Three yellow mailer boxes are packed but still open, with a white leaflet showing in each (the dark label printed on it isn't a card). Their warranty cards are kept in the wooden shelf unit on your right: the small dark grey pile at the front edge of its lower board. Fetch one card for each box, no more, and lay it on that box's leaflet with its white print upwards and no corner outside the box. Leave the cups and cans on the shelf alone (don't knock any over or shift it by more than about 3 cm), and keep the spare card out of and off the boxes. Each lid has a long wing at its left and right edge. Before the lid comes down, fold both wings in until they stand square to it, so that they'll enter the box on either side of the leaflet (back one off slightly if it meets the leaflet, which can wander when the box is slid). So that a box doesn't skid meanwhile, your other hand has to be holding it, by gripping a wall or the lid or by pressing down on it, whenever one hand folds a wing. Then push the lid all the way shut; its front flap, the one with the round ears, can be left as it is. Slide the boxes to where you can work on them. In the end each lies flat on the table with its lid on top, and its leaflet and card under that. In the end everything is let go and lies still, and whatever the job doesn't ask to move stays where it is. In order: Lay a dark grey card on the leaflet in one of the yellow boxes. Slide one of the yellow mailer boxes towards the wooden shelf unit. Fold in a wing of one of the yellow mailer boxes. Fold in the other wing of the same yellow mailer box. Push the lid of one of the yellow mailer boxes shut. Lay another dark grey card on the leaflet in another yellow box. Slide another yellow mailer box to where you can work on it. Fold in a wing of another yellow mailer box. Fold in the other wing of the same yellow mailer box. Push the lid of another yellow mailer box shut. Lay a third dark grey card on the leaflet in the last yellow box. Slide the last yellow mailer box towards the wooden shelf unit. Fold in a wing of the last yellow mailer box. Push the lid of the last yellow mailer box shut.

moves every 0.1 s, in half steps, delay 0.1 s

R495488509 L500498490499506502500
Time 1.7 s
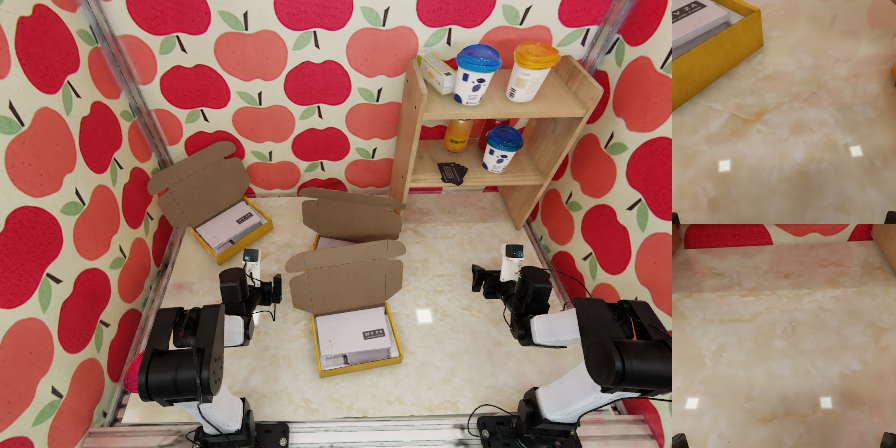C550 R602703381497541591600504501093 L447708378510550586599501488093

R489476520 L501496480499512502500
R481454536499502502500 L505494460496522502500
R475428552 L508490447495532503500
R475422552500504500500 L516492443495536503500
R479428548496506502500 L525498441492540504500
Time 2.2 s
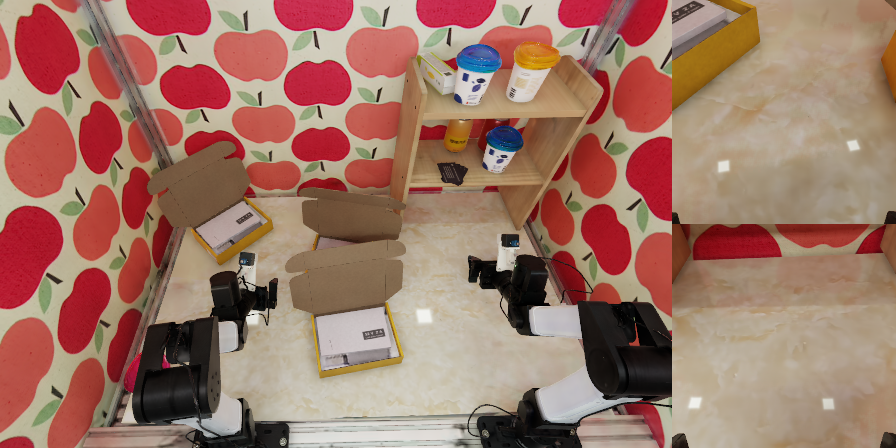C550 R599697387496541591600504503093 L446706373515551585598502482093

R479438542490506502500 L533504434489544501500
R477438543489506501500 L536506428487546503500
R486454527492506501500 L531508443490536500500
R486450527492506501500 L538510441489538501495
R484450526487504500500 L542512439487538500495
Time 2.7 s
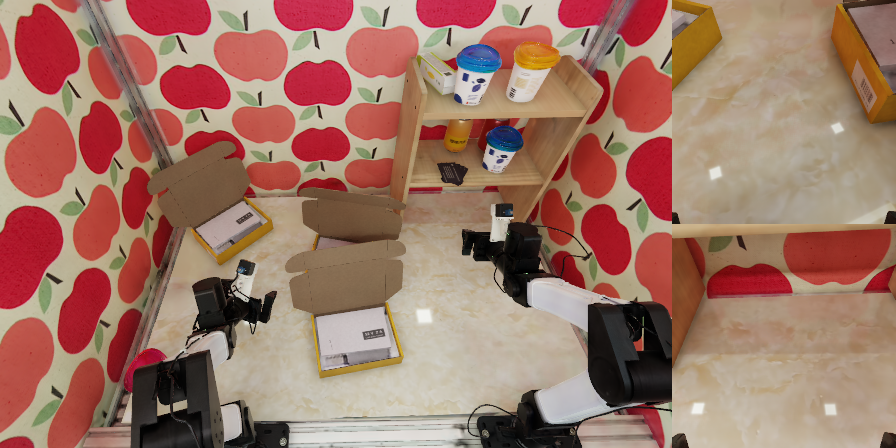C550 R594684396496542591600505502093 L448703364529553579593505463092

R477428541490504500500 L543504432489542501500
R483444530493504499500 L535502448493532499500
R483462530488502498488 L540500445491536498490
R483476530480502496488 L547498440490538500490
R478468536481500498494 L545494442493538499494
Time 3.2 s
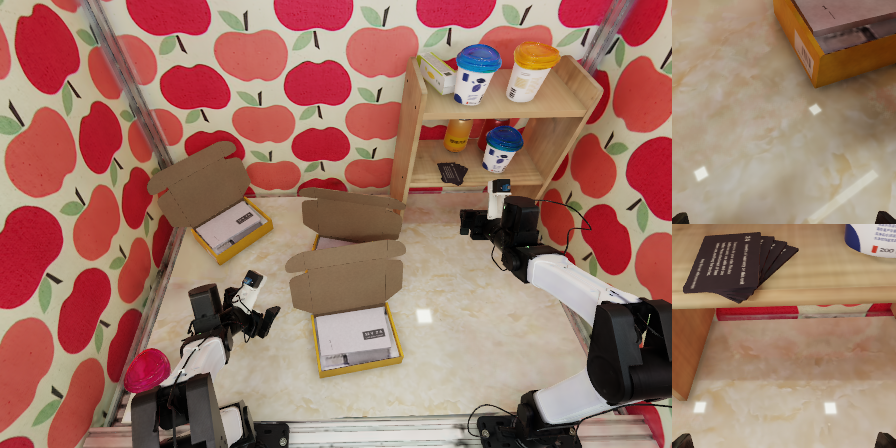C550 R590672403496545589600504502085 L453704355541559570584505446082

R472458547484498497489 L554486438494542501488
R471466551481498495489 L564488431493548502488
R471480564478496492486 L573488423492550501483
R469490566478494492492 L582488420492552501488
R473500561481494492495 L582490420489550501483
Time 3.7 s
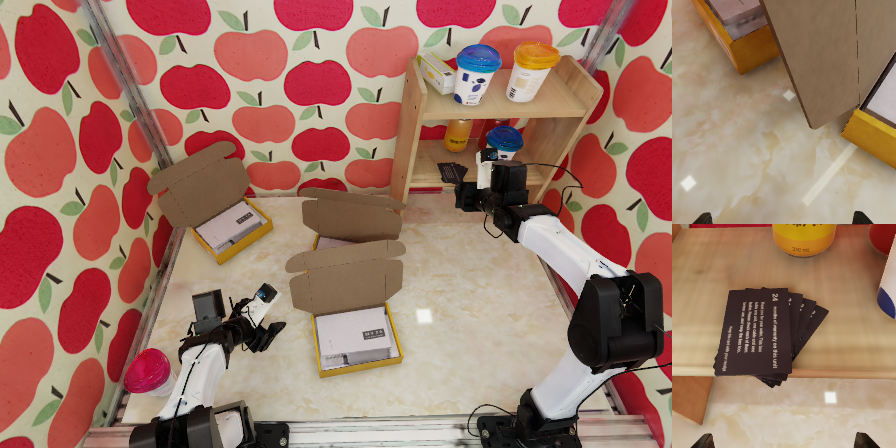C550 R584663417494551586600503505066 L462703344553563556569506428060

R474506557482494490500 L582492420489548501489
R479510548486496491500 L579492423489546501485
R483508540488496493500 L575494424489542504491
R489508532492498494500 L570496428489538504491
R491504529494498495500 L565498434489534507495
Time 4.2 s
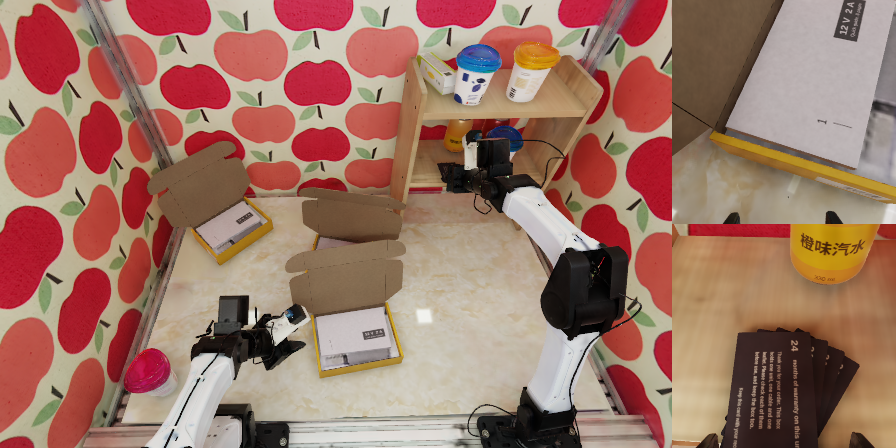C550 R581663429494558581600501507063 L478702330566567534542505409037

R493502518 L541500453491520505500
R494502516 L535502461491514505500
R494500516 L529500467491512505500
R495498519 L531500466491514505500
R494500516 L524498473490510502500
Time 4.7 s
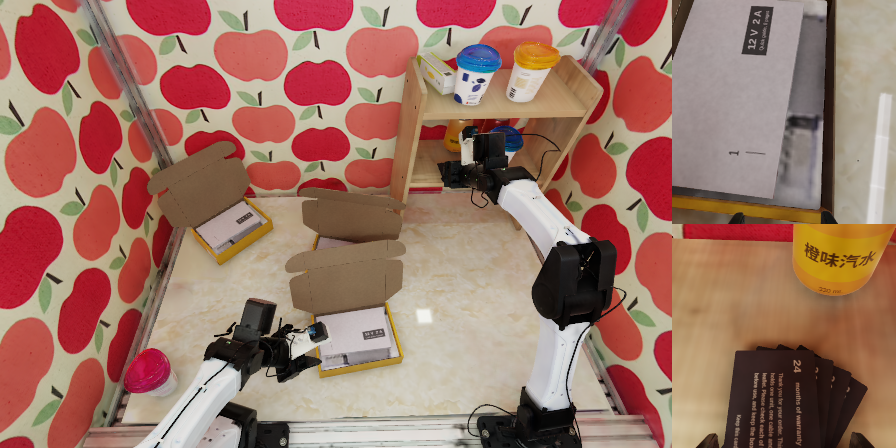C550 R580664433494559580600500507063 L488703321568570520524504403034

R495500512 L519496480493506502500
R495500512 L518494484494504501500
R495498512 L518492484496506502500
R495498512 L516492487496504502500
R497498510 L514492493
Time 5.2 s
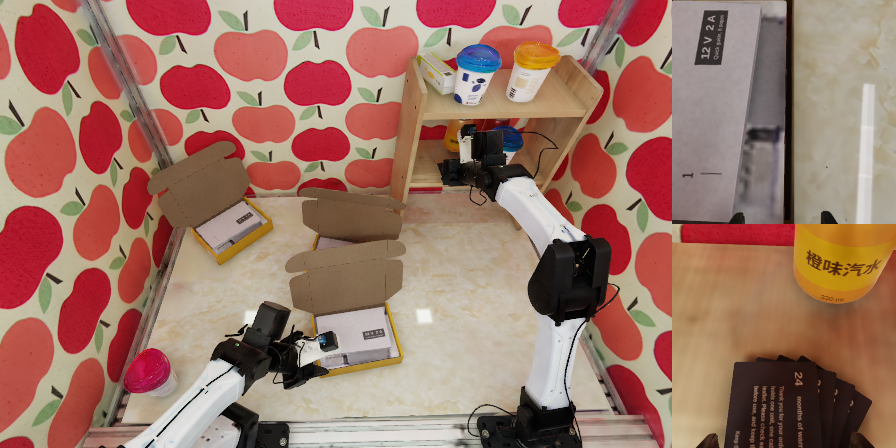C550 R580664434494560580600500507063 L492704317568572513517502402034

R496498515 L508490499
R496498517 L506488502
R496498517 L505488504
R497500513 L505488504
R496500507 L505488504
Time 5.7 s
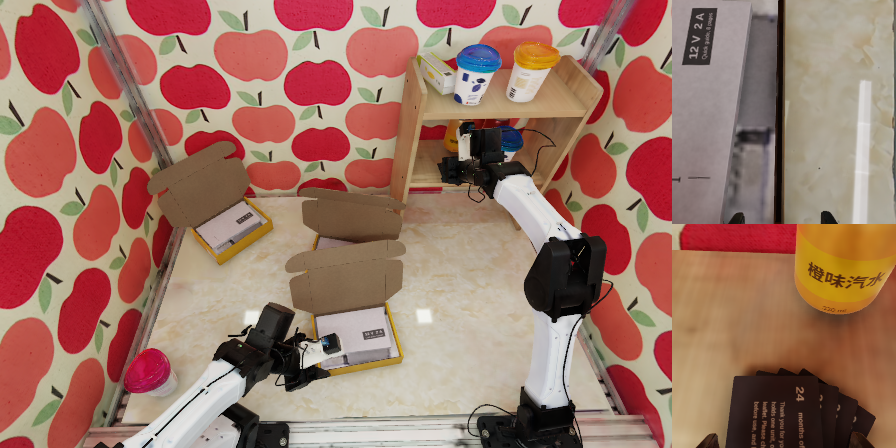C550 R579664437494559580600500507063 L493704316567573512517501401034

R498500506 L506488502
R499498504 L504492501
R499498504 L501496498
R498498506
R497498503
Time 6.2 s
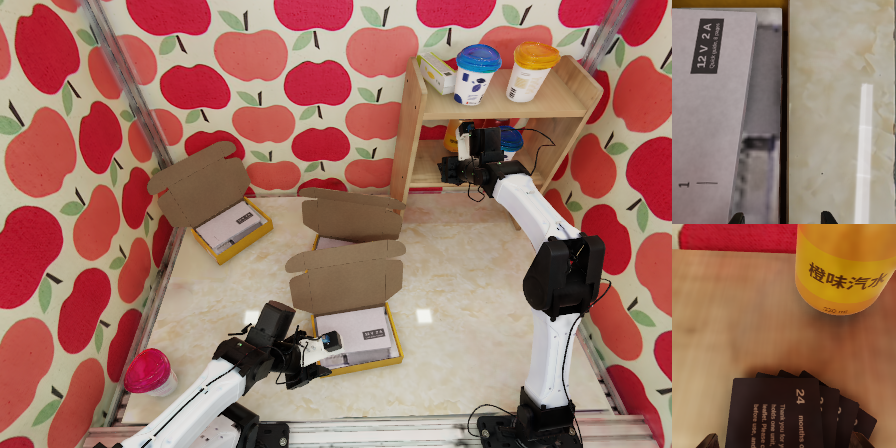C550 R579664437494560580600500508063 L493702316567573513518502402034

hold
hold
L501500496
hold
hold
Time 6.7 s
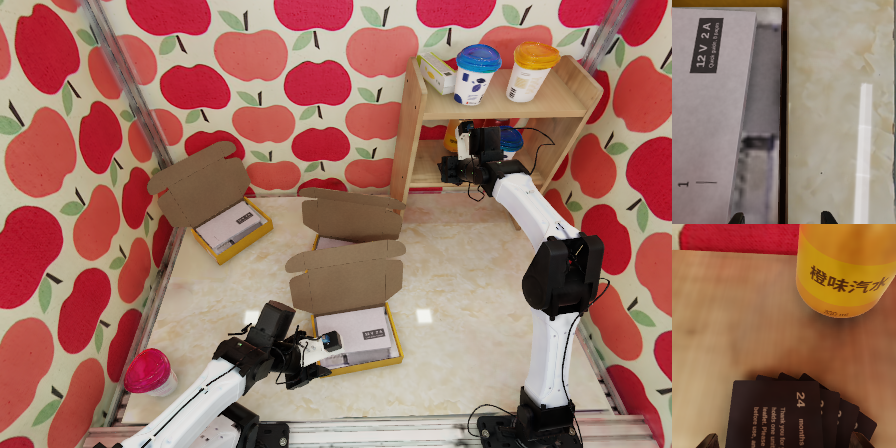C550 R579664437494560580600499508063 L493702316567573513518501402034

hold
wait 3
R499502504 L503506503
R498504506 L506514502
R494508508 L512522505
R491510511500502500500 L516532506
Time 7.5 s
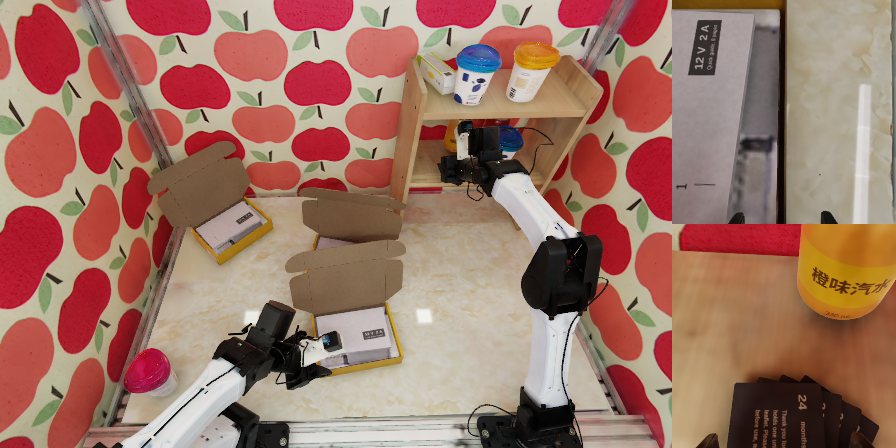C550 R579664438494560580600499508063 L494702316568572513517501401034

R492508509 L515540504
R494506508 L511540506
R500502503 L505528509
R502504504 L503524513504496501500
R502508504 L501526511504496501500
